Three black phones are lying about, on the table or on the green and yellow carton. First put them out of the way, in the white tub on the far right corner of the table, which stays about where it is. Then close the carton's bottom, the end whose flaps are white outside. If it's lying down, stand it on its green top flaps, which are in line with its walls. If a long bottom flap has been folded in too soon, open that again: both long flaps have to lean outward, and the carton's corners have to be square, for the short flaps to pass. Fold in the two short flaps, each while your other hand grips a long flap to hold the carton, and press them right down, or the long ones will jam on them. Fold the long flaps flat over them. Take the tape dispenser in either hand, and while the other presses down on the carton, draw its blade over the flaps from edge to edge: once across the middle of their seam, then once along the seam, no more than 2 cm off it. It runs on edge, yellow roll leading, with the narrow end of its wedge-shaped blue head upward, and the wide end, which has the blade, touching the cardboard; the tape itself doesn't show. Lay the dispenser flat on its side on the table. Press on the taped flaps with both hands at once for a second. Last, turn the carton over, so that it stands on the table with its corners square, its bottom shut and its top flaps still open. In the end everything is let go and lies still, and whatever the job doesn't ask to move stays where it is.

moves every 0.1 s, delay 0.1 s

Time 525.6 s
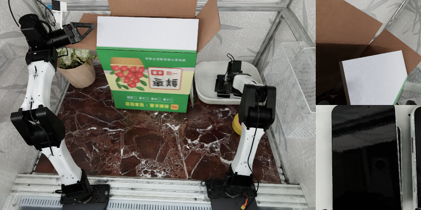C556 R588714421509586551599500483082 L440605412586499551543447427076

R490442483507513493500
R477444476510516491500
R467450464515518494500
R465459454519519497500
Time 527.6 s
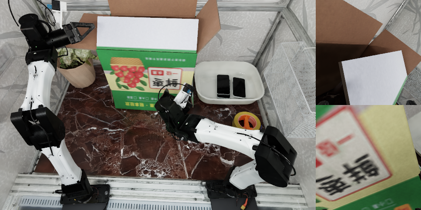C556 R511663376505525597585549482082 L440605412586499551543447427076

R438465520519508533500
R440466521518508533500
R447470522516507529500
R454476521514506526500
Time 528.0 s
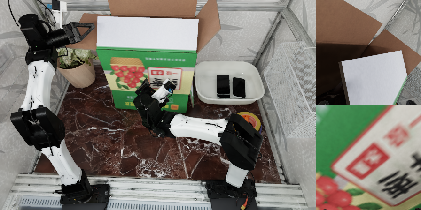C556 R492657382504511599571570489082 L440605412586499551543447427076

R466484521510504519500 L503501503
R475490522507503513500 L506502505
R487495522504502508500 L514503511499501500500
R494499522502502504500 L522506517
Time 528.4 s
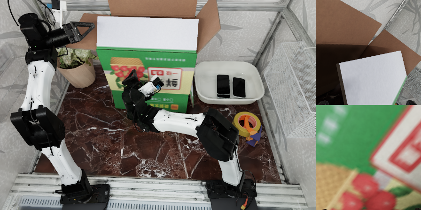C556 R477651390506500600555583497082 L441604412586499550542447426076

R500502520501502502500 L527510523498502500500
R501504516 L527520530496502500500
R500506510 L522527532494502499500
R498507506 L517527530494501499500
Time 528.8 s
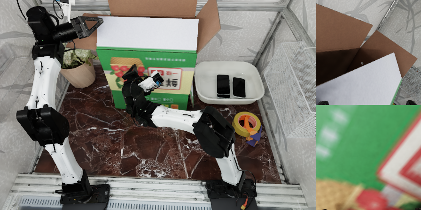C556 R478649395508499600553585497082 L450600412589498546539451422076

R497506504 L510523520495500500500
R497506504 L506518512496500500500
R498506504 L503513502501501503500
R498506504 L502508494505503506500
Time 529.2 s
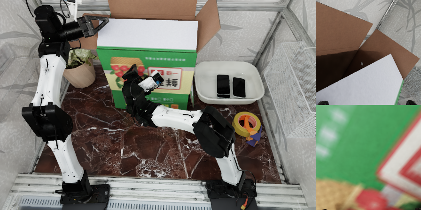C556 R478649395508499600553585497082 L454601415589498545538451421076

R498506504 L502504484512504509500
R499503503 L501499475517505511500
L500497467521506512500
R500497500 L499495465523506513500
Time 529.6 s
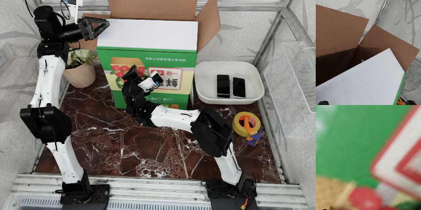C556 R478651396508499600554584496082 L455601411591500541538463415076

R500497499 L495500466523505512500
L493505469523504512500
L493512472521503511500
L493513474521501510500
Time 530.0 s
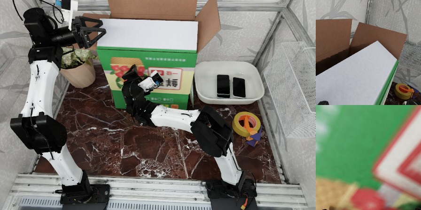C556 R478651396508499600553585497082 L454599398593500537537487408076

L494515474519499510500
L494515474518498509500
L495517474517497509500
L495521475516497508500
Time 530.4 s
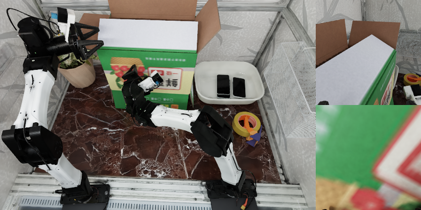C556 R478651396508499600553585497082 L453601388593501538537507408076

L495525479515497508500
L494528482515497508500
L494530485513497508500
L494531487512497507500
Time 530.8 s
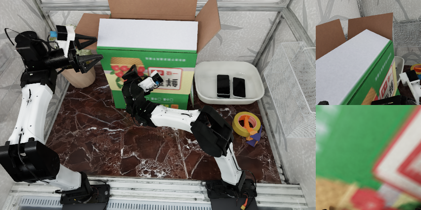C556 R478651396508499600553585497082 L452607379592502540539524411076

L495527491508497505500
L496523495504498503500
L496516501502498502500
L496512503
